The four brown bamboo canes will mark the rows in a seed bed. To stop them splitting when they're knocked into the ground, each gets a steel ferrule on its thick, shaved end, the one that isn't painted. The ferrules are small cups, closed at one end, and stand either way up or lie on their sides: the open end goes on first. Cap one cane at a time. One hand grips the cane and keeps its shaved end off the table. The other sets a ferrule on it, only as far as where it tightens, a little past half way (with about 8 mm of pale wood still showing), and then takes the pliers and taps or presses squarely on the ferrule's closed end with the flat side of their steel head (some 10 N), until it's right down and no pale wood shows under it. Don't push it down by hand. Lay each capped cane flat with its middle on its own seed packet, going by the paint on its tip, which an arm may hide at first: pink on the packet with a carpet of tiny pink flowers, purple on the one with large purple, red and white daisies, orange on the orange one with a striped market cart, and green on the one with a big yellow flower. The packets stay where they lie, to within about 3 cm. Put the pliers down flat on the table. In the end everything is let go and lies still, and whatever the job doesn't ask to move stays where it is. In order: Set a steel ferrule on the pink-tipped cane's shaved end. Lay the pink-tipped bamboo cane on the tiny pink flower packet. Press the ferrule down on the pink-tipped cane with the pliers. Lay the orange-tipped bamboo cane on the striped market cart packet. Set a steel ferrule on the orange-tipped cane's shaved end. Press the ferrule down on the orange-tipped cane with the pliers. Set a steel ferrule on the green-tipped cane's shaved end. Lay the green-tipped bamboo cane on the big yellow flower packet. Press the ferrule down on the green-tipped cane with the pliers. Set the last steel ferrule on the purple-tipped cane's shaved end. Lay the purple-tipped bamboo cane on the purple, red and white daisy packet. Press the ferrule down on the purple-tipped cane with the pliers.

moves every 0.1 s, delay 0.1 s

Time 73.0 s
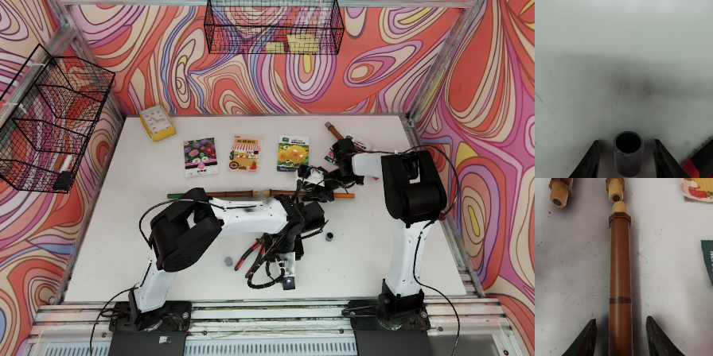C556 R528713378429570503505501600044 L511714325502600493401501489044

R500499500
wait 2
L499500500
L499499500
R500499500500501500460 L499499500500500500460
R500499500500501500460 L499499500500500500460
R500499500500500500477 L498499500500500501477
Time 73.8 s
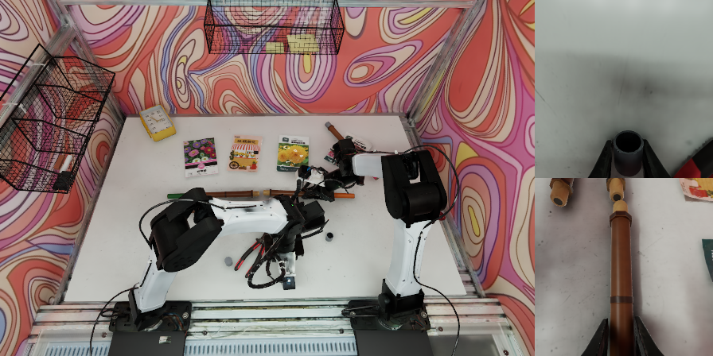C556 R528713378429570503505501600019 L511714325502600493401502489020

R500499501500500500483 L498499500500500501480
R500499500500500500483 L499499500500500500480
R500499501500500500483 L499499500500500500480
R500489500 L498490500
R500480500 L498480500
R500466500 L498468500
R499454502 L500456502501500498490
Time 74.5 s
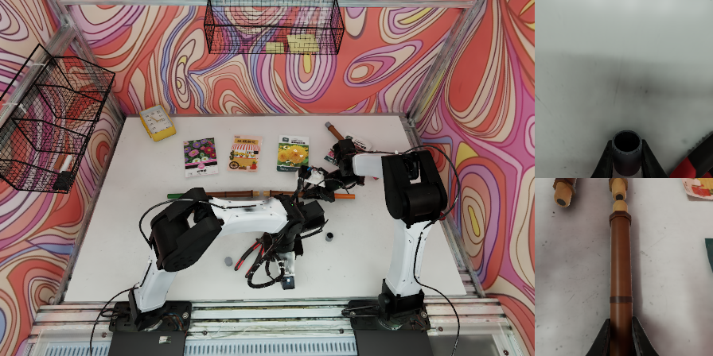C556 R528711377429571501505503600019 L510713325500600492401499489020

R498446505503500502490 L498449508504497495490
R497446503502500504490 L494446514506494492490
R493453501501500511490 L490448523510491489490
R489458499500499518490 L489453530512488486490
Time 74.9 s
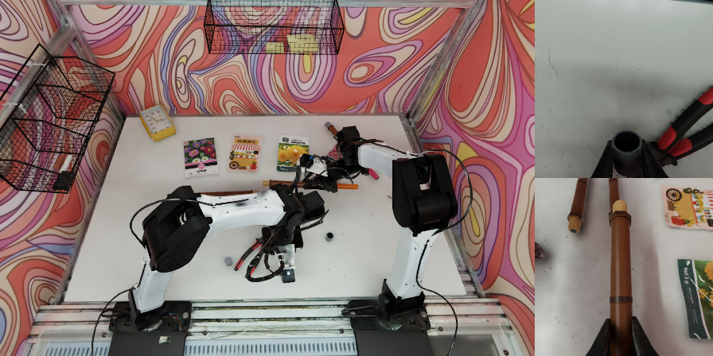C556 R527696379427568504504499600019 L509702329504600496401504485020

R487466500500498523490 L487461532514487485490
R485470503500498526490 L488467534515486485490
R484473504502498527490 L491467536516485483490
R483478504502497528490 L494466539517485482490
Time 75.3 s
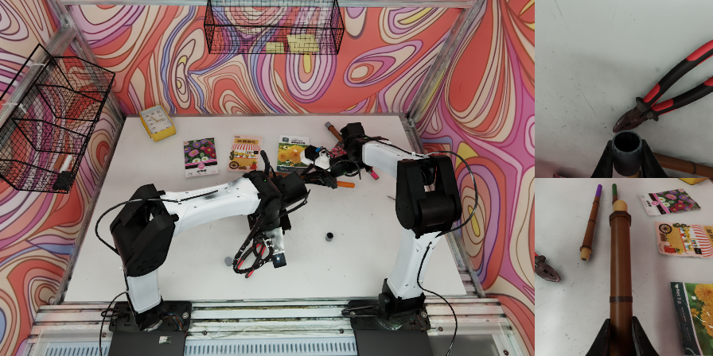C556 R523688379414552502504501600019 L502695339513599509405515474020

R485482504502498524490 L494464540517485481490
R488484506502498521490 L495462540518485480490
R492489505501498515490 L495462540518485480490
R495493505501499510490 L495461540519485480490
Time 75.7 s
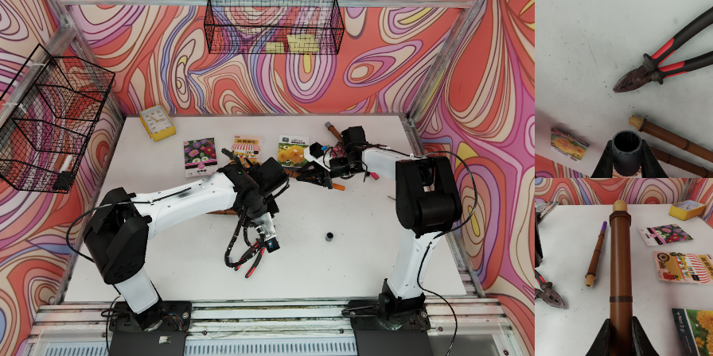C556 R520684378406534501502502600019 L496689349521595524412529463020

R498497504501499506490 L496460541519485480490
R499500503500500503490 L496459542520485480490
R500501503 L495458542520486480490
R500502502 L495457542520486479490
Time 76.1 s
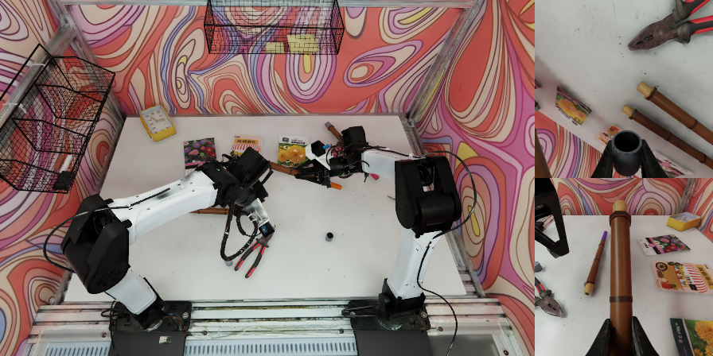C556 R519682379405530501502501600019 L491684360527588540422544456020

R500503502 L494455542521485479490
R500503501 L494453542521485479490
L494451542522485479490
L495451541521486479490
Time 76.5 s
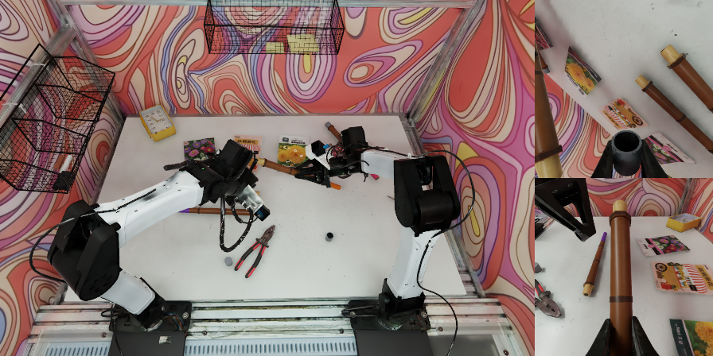C556 R519683379404529501502501600019 L486679371529578556434558452020

L498455532518489482490
L500457528517491483490
L501458524517492484490
L501460523516492484490
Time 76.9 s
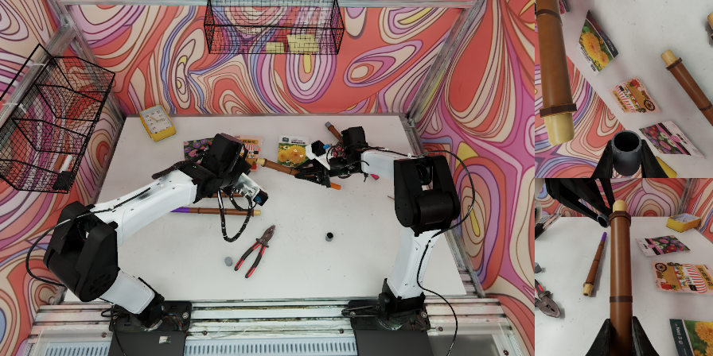C556 R519683379404529501502501600019 L483675379529570566444568453020

L501460521516492485490
L503461516514494487490
L507466512512496488490
L510471509511497490490
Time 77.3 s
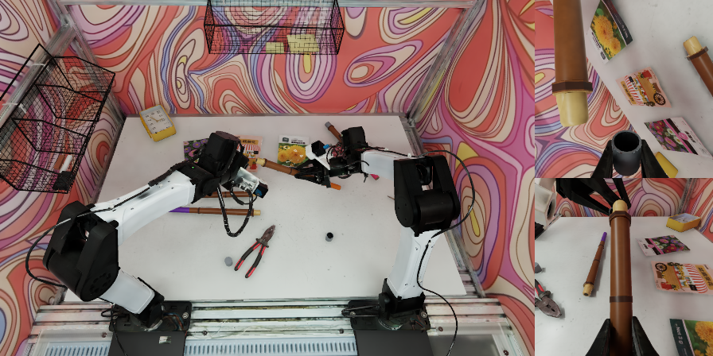C556 R519683379404529501502501600019 L483673383529564571450574454020

L512474508510497490490
L513477507509498491490
L514480507508498491490
L514482506508498492490
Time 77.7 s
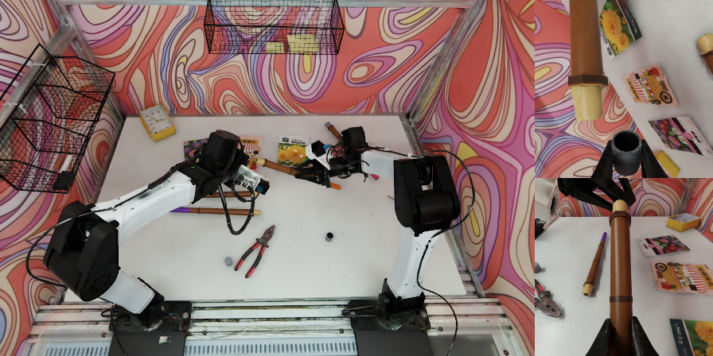C556 R519683379404529501502501600019 L483672385529561573453576455020

L512481505508498492490
L510479505508499492490
L508478505507499492490
L508479504507499492490
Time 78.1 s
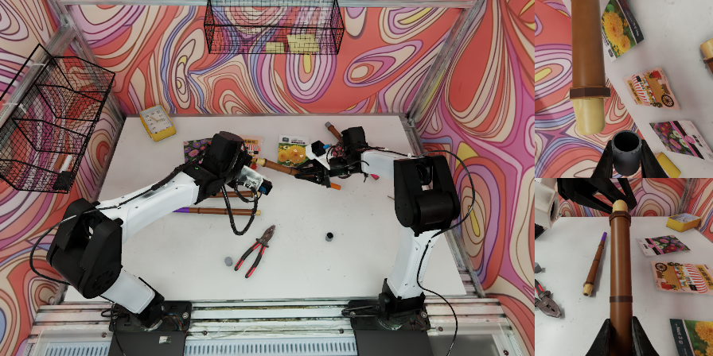C556 R519683379404529501502501600019 L485672385529561574453576456020

L508479504507499492490
L508479504507499492490
L507481503506499493490
L505483502505500495490
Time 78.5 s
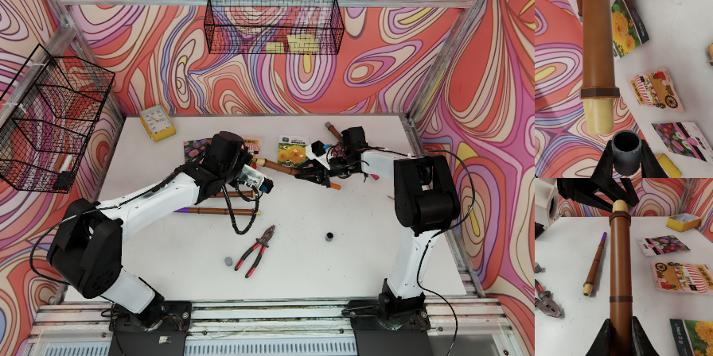C556 R519683379404529501502501600019 L486670386531558576456579457021

L502486501504500496490
L500489500503500498490
L500492500
L500496500
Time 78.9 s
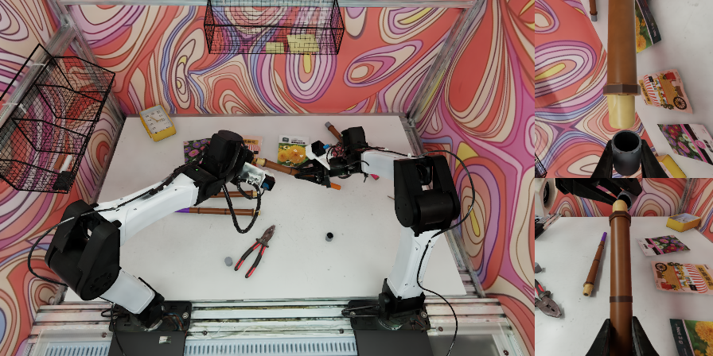C556 R519683379404529501502501600019 L487667386532554578459582460021

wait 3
L502502500498502500490
L504504500498503499490
L506505500498503499490
L509506500498502499490
L508506500
